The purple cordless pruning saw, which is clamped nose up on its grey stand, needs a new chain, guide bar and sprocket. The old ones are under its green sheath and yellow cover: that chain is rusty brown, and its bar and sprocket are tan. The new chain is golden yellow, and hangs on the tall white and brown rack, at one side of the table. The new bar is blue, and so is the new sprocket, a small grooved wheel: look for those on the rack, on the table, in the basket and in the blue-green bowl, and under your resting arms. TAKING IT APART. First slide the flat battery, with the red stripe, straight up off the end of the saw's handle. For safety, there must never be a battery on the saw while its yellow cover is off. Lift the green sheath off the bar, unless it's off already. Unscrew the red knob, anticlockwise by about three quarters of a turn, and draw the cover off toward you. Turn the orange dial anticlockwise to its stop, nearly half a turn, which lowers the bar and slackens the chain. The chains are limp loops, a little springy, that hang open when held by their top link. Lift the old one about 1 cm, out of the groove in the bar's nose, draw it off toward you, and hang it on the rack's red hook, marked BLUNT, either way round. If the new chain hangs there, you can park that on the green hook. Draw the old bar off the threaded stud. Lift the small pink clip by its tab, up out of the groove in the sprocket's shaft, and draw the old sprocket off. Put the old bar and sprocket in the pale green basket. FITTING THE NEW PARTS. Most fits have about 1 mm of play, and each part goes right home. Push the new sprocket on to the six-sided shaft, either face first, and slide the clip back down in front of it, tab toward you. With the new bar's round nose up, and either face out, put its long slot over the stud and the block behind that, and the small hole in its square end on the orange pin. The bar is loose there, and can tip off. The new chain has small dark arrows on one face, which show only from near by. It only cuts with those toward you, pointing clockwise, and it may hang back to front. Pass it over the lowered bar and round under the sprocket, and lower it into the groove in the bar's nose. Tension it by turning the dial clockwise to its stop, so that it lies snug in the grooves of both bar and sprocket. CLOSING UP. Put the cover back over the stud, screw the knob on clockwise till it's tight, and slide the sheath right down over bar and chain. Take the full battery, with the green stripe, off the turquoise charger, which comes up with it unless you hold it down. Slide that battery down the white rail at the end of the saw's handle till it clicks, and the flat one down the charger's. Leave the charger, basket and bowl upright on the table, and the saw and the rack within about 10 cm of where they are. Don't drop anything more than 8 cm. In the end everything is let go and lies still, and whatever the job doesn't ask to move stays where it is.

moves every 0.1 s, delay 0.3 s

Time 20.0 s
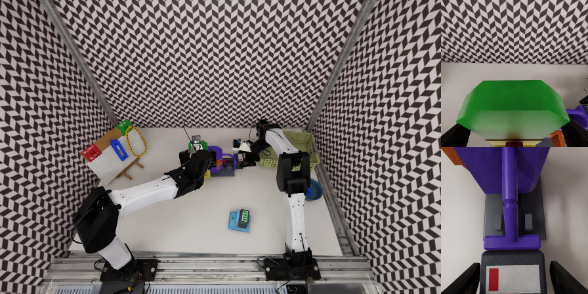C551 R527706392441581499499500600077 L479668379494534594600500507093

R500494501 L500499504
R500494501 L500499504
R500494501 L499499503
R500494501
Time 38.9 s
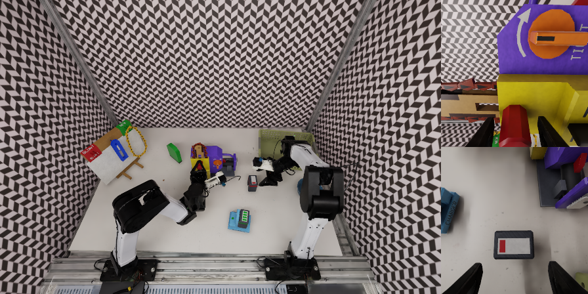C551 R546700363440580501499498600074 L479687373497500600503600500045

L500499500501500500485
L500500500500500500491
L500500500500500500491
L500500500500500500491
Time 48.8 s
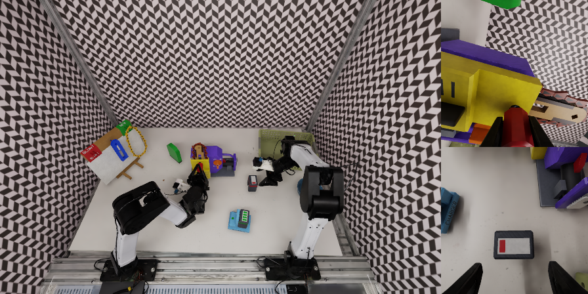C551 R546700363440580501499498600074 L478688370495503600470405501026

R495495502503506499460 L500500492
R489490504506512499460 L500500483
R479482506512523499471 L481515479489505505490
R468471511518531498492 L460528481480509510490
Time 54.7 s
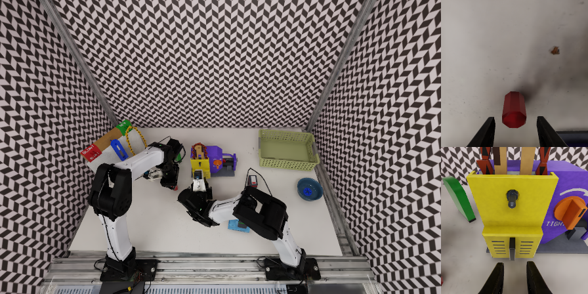C551 R479703364498533595600497503027 L446710362498600496498504600043

L500490502
L500491502
L500494502
L500498501
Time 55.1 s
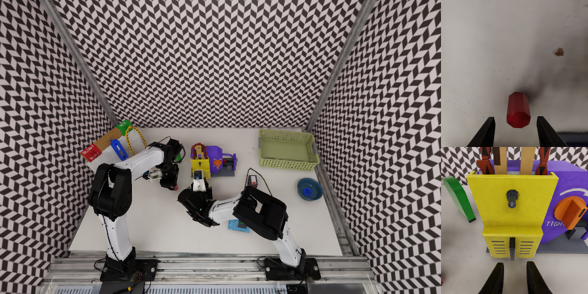C551 R479703364498533595600497503027 L446710362498600495498505600043

hold
hold
hold
R499505506501501502500
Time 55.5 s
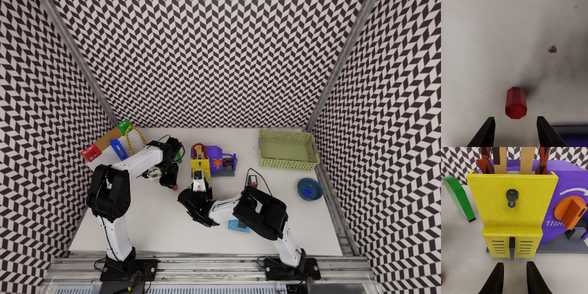C551 R479703364498533594600497503027 L446707362499600497498503600043

R497507511503501503500
R495509513503501504500
R495505515503501504500
R494498515503501505500
R491492512504500506500
R490491512504500505500
R491493512503499504500
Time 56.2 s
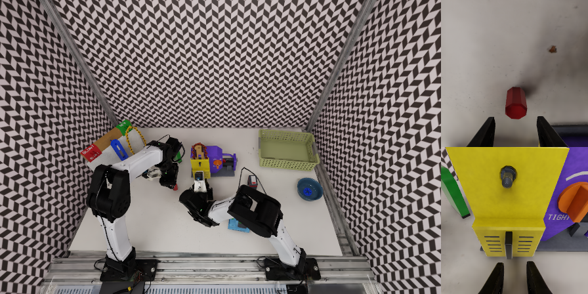C551 R480708366500533594600496502027 L446707362499600497498503600043

R491494511502499504500
R492494512502499504500
R492494512502499504500
R492495510502499504500
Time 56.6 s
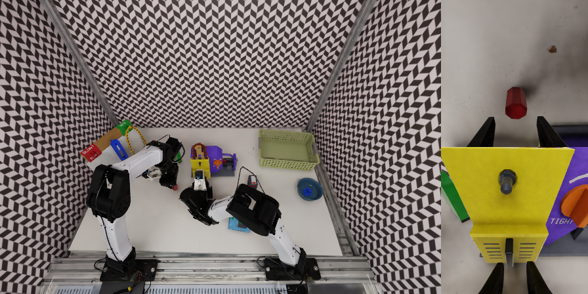C551 R479708368500531595600497501027 L446707362499600497498503600043

R492495508502499503500
R492494506502499503500
R491493505502499503500
R492493505502499504500
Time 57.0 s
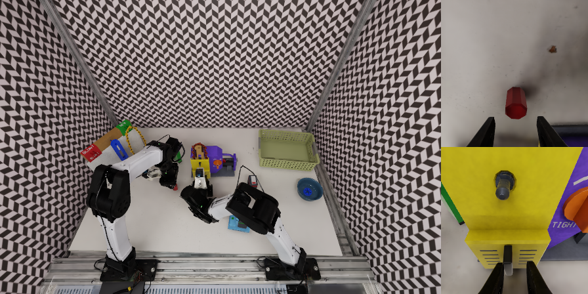C551 R479708370500531595600498501027 L446707362499600497498503600043

R492493505502499504500
R494494504502500503500
R496496503
R499498501
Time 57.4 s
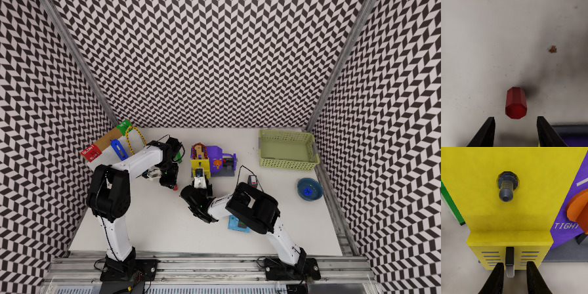C551 R478708371499531595600498502027 L446707362499600497498503600043

hold
hold
hold
R501501500500500500474
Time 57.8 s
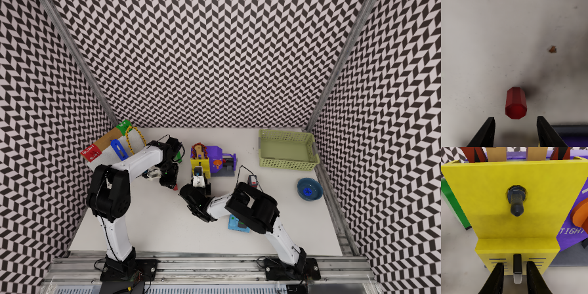C551 R477707372498530596600501502027 L446707362498600497498503600043

R501501500500500500474
R501501500500500500491
R500501499500500500493
R500501499500500500493
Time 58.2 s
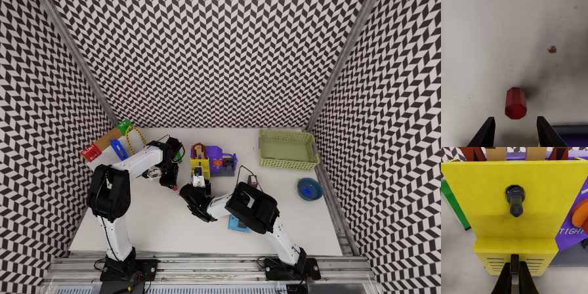C551 R477707372498529596600501502009 L446707362498600497498503600043

R500501499500500500493
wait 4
R501500496 L496496499500507502540
R501500492 L491493499500515504540
R501500488 L484487498501529509525
R502500485 L479481496501540513500
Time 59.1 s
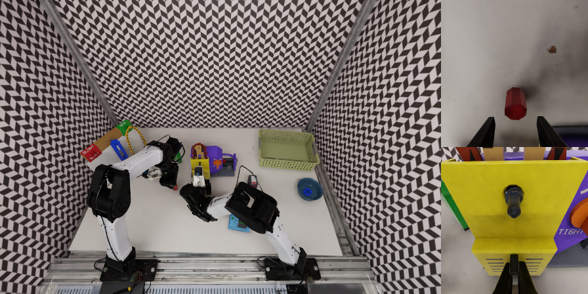C551 R477707372498529596600501502008 L446708362498600497498503600052

R502500477 L478476495503548516500
R502500472 L481471494506551518500
R511494466499500498493 L488469493510552520500
R520487463499501497493 L496472492513552523500
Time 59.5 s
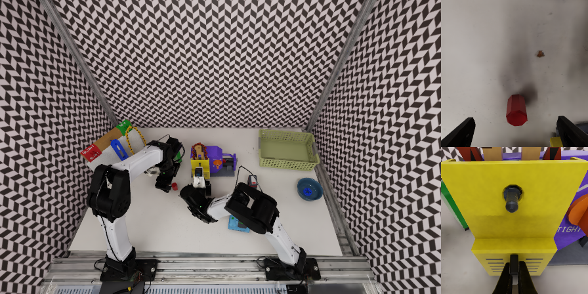C551 R477707371499528596600501501008 L442707363490600499523503597086

R541470467501503495493 L505476496517551524500
R555450474505505495493 L510478501520548525500
R567439484508507495493 L516478505524545526500
R570435491509507496493 L521477509527543527500
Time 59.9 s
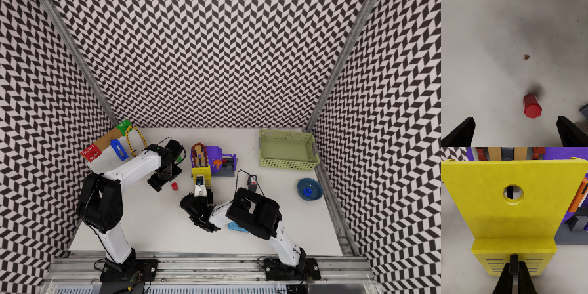C551 R480709362498530595600499503008 L440701360477597512562505579086

R572440500508506496493 L527477510529541528500
R576446507507506496493 L531476512531539528500
R576454514506503497493 L536475513532537529500
R572461518504499497493 L540473514533535529500
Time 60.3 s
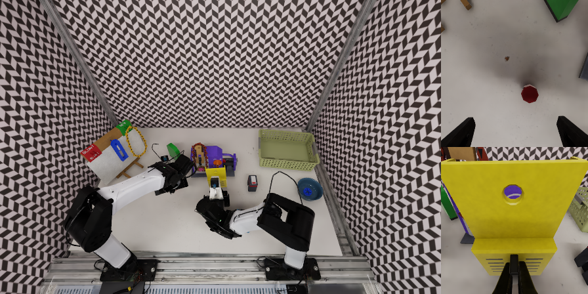C551 R500695354502527596600492500008 L446698355467584544592517536086

R568475522501494499493 L546471515534533531500
R564485525500490500493 L550470515534531531500
R557504524497483501493 L554473515532529533500
R550517522496478503493 L555476515530527535500
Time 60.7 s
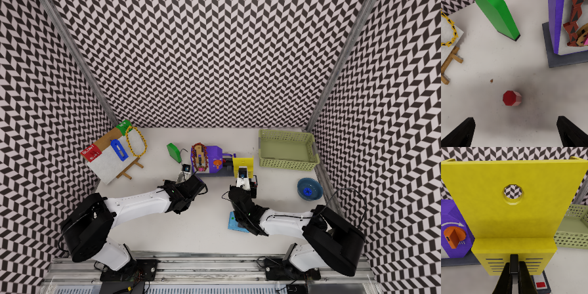C551 R529683360512522597599489490008 L457698354471560575591542501086

R538531516495472506493 L557476516528524537500
R528536513497467508493 L560473516528523539500
R513541508499466509493 L562474519525520542500
R503537505502466509493 L562475521523517545500
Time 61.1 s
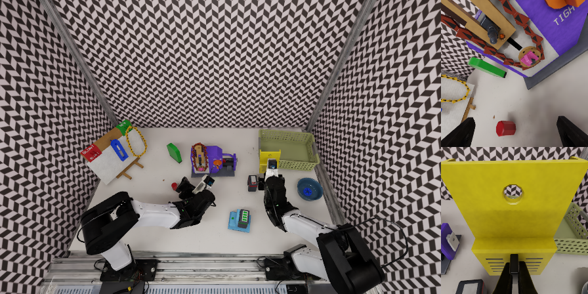C551 R558688368512530595599489491008 L472699357484533593566574485086

R489517505509471507493 L555472528521511540500
R482505505511477503493 L544471532518507535500
R480504500506484502493 L526472522514504521500
R482503497502489501493 L513475511509503510500
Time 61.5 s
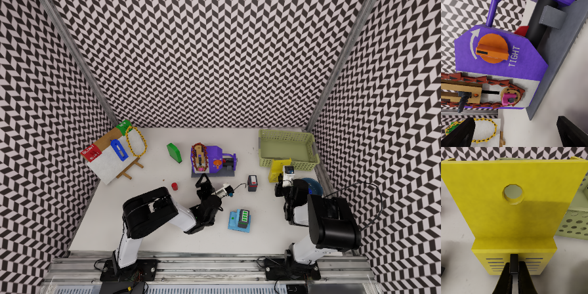C551 R572708370492540591600499509008 L489703363495513599521597488086

R487502496500492501493 L503480504506502502500
R490502496499494501493 L502484502505502498500
R491502496499495501493 L502485502505502496500
R492502496499496501493 L502485502505502495500
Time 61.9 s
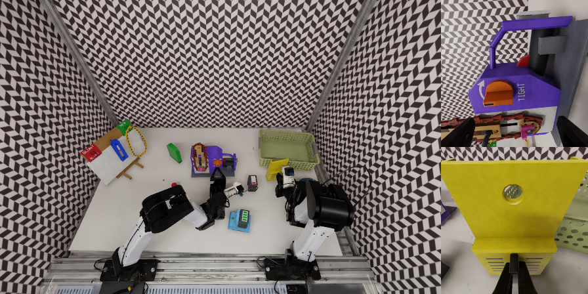C551 R570709372481533593598499521008 L498700369498503600494600497086

R493502497499497501493 L501488501504501494500
R495502497 L501491501503501495500
R496502498 L501494500501501497500
R497502498 L501497500
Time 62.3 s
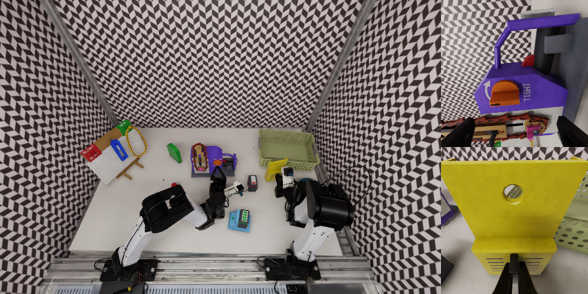C551 R568709371478532592597499524008 L498698369498501600493600499086

R498502499
R498502499
R498502499
R499502499
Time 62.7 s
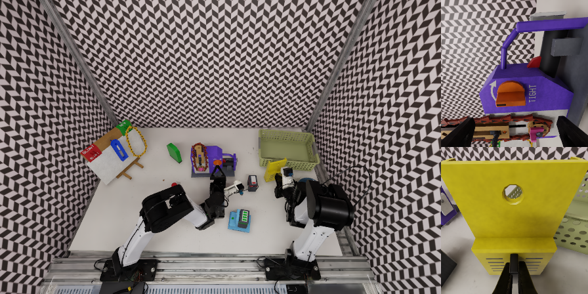C551 R568709371477532592597499525008 L499696369499499600496600501086

hold
hold
hold
hold
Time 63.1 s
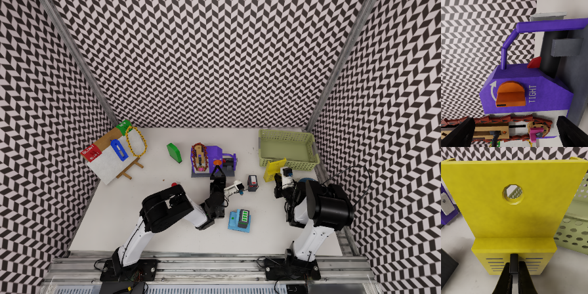C551 R567709371476532592597499526008 L499696369499499600497600501086

L500498500
L500498500
hold
hold
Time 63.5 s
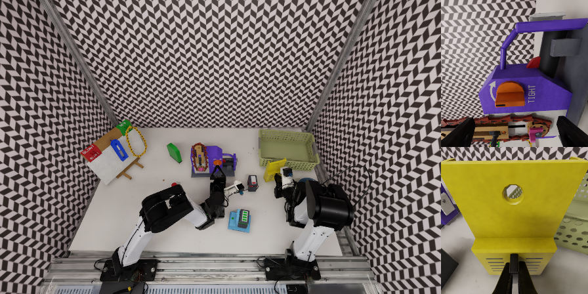C551 R567709371476532592597499526008 L499697369499500600496600500086

hold
R500502499499500500519
R500501499499500500519
R500501500499500500515
R502493504503500499500
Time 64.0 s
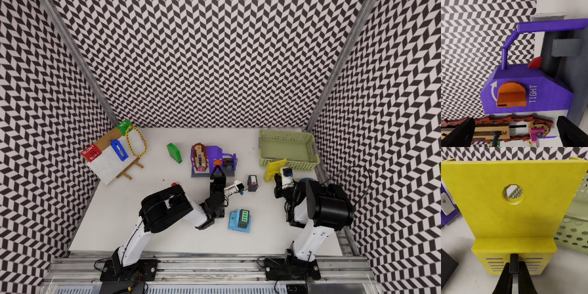C551 R567709371476532592597499526008 L499696369499500600497600500086

R502489506505500499500
R502488506505501498500
R504485500505501498500
R506483495505501498500
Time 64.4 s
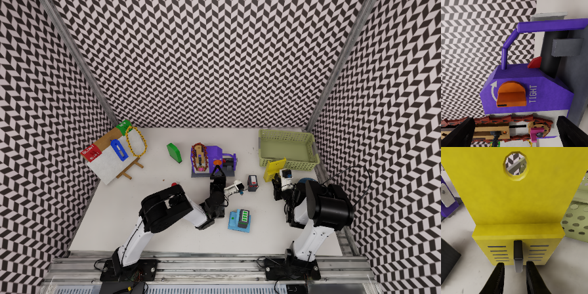C551 R567712369475537589597502526025 L499696369499500600497600500086

R507483490504501499500
R505493489
R505499489
R504502489
R505500488
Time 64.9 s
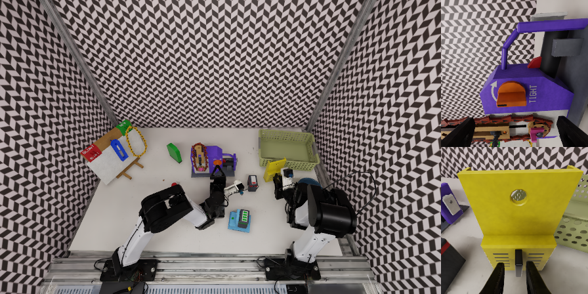C551 R567707368475532591596500526025 L499696369499500600497600500086

R505499488
R505500488
R504501488
R504502491
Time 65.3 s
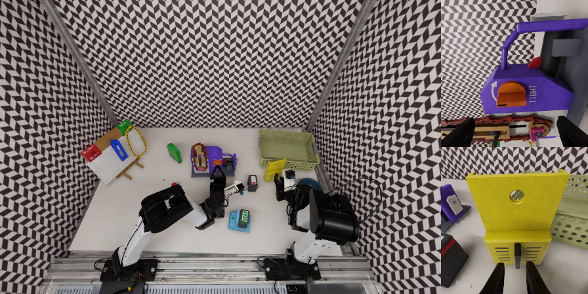C551 R568706366475532591597501526025 L499696369499500600497600500086

R503503494
R503504495
R503504496
R503504496
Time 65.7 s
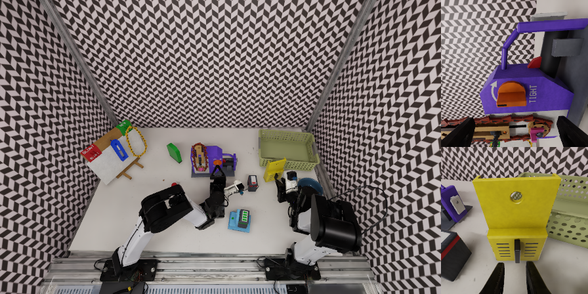C551 R568704364475532591597501526025 L499696369499500600497600500086

R503503496
R502502497
R501501498
hold
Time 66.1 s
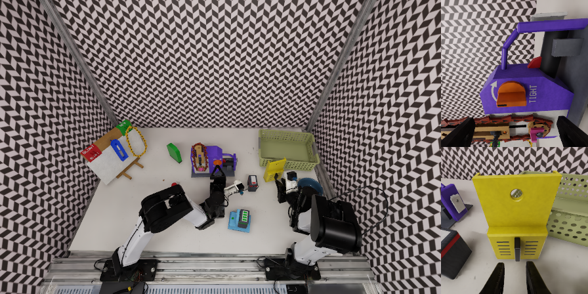C551 R569705363475533591596501526025 L499696369499500600497600500086

hold
hold
hold
L500498506501500498500
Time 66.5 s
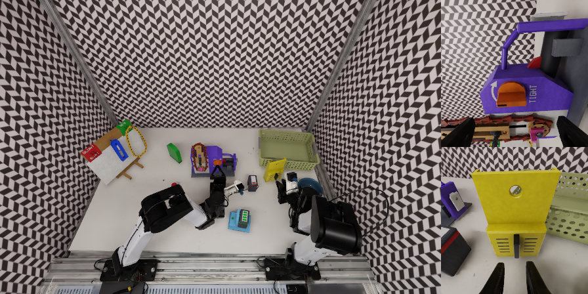C551 R569705362475533591597500526025 L499696369499500600497600500086

L500497512502499497500
L501497512502499496500
L502498513501500497500
L503503510
L504505508500502499500
L504507509
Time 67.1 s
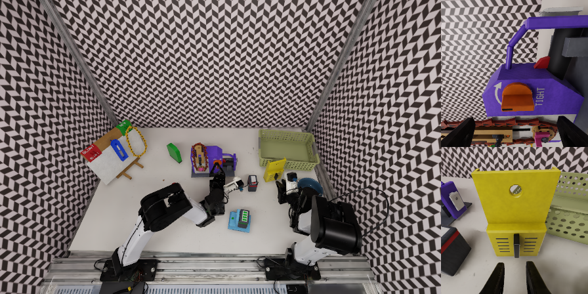C551 R569705362475534591597500526025 L498694372497498600499600502086

L504508509
L504510507
L503512508
L503513508
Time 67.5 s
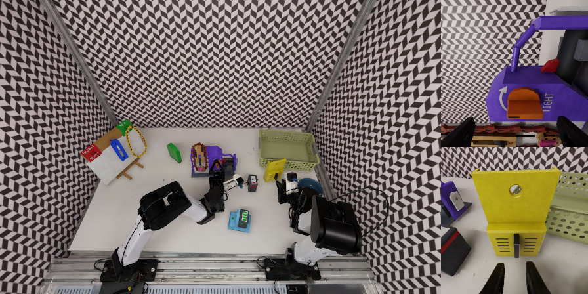C551 R569705362475534591597500526025 L498693374497497600501600503086

L504514507
L504515505
L504516503498501502500
L504517501498501502500
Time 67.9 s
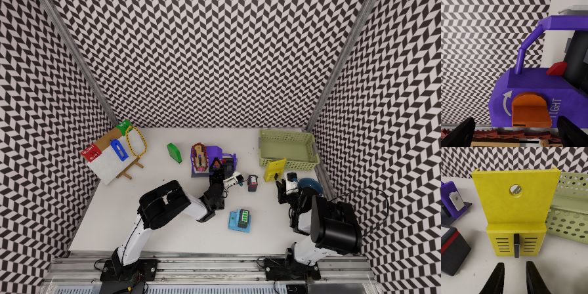C551 R569705362475534591597500526025 L498691377497496600502600504086

L504517501498501502500
L503515501498501502500
L502509500
L501502501
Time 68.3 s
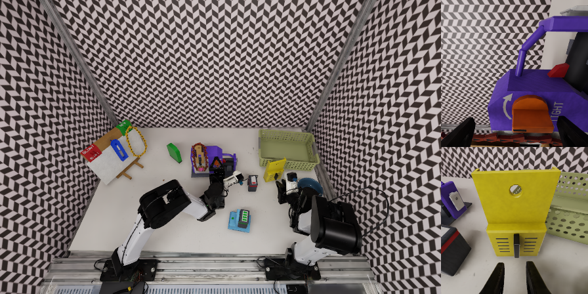C551 R569705362475534591597500526025 L498692377497496600502600504086

hold
hold
L500500500500500500460
L499500500500500500460
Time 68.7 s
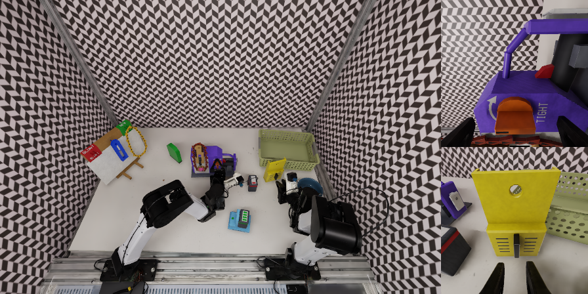C551 R569705362475534591597500526025 L499695378498498600501600502086

L499500500500500500467
L499500500500500500489
L499500500500500500494
hold
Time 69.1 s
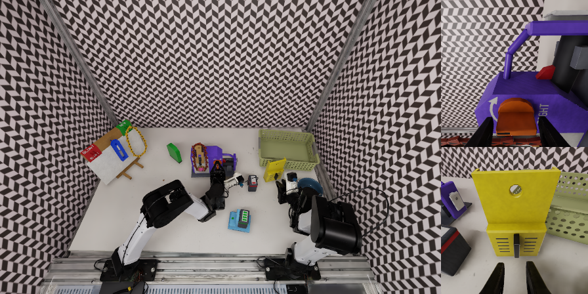C551 R569705362475534591597500526025 L499695378498498600501600502044

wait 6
L499500500500500493500
L500500500500500485500
L499500500501500471500
L499500500501500460500
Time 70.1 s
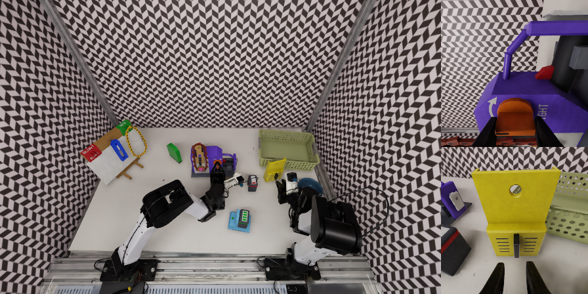C551 R569705362475534591597500526025 L499695378498498600501600502038

L500500500501500452500
L499499500501500447500
L499499500501501445500
L499500500501501444500
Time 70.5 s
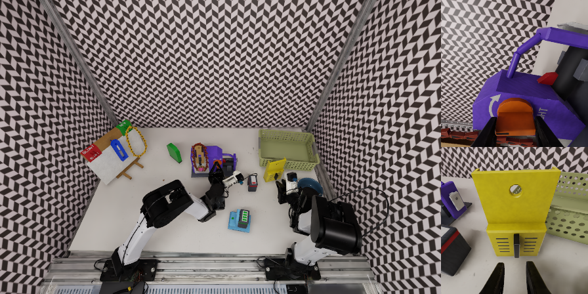C551 R569705362475534591597500526025 L499695378498497600526597503038

L499500500501500444500
L499500500501500444500
L499500500501500444500
L499500500501500445500
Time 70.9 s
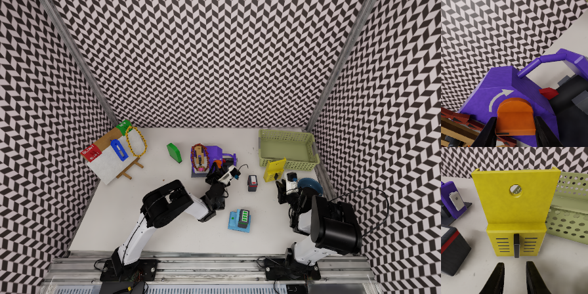C551 R569705362475534591597500526025 L499695378497497600570571504038

L499499500501500445500
L499499500501500445500
L499500500501500445500
L499500499501500445500
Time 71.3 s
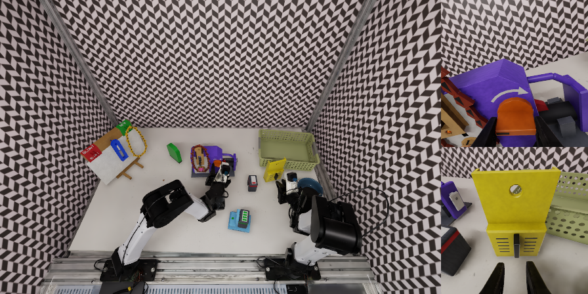C551 R569705362475534591597500526025 L499695378496498600597526505038

L499499500501500447500
L499499500501500449500
L499499500501500452500
L499499500501500454500
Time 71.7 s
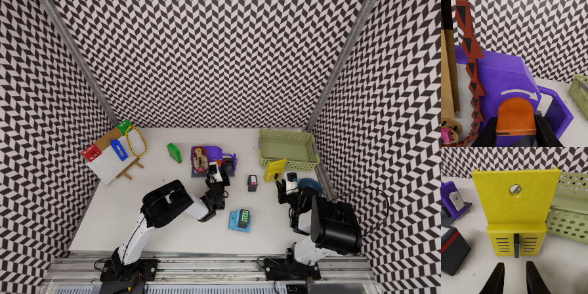C551 R569705362475534591597500526025 L498695378495499600598479505038

L499500499501500456500
L499499500501500457500
L499500500501500457500
L499500500501500457500
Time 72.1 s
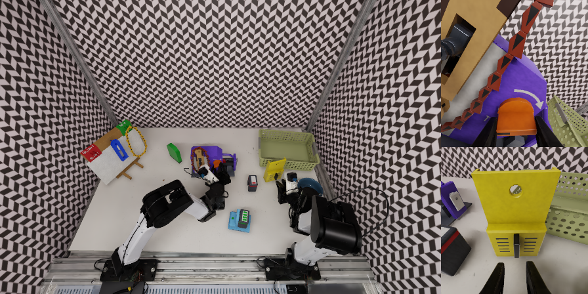C551 R569705362475534591597500526025 L499696378495500600573432504038

L499500500501500462500
L499499500500500467500
L499499500500500474500
L499500500500500480500
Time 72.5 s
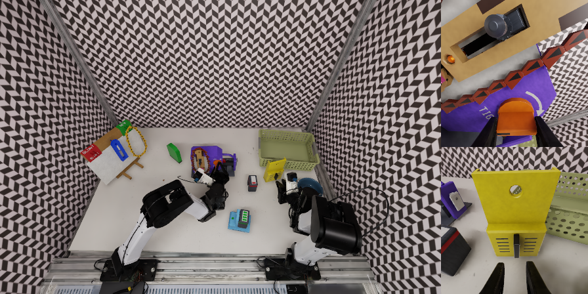C551 R569705362475533591597500526025 L499696378495501600540408503038

L499500499500500488500
L499500500500500493500
L499500500500499495500
L499500500500499496500
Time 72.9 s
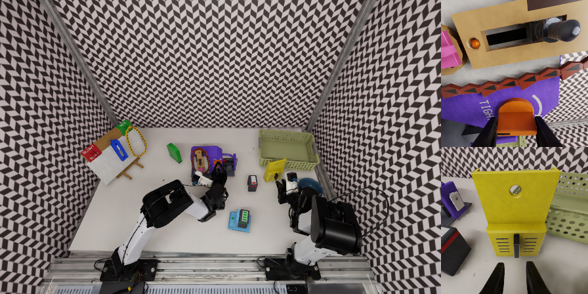C551 R569705362475533591597500526025 L499696378495501600515401502038

L499499500500500497500
L499500500
R489495500500500500526 L499500500500499498512
R479490499500500500526 L499500500500499498512
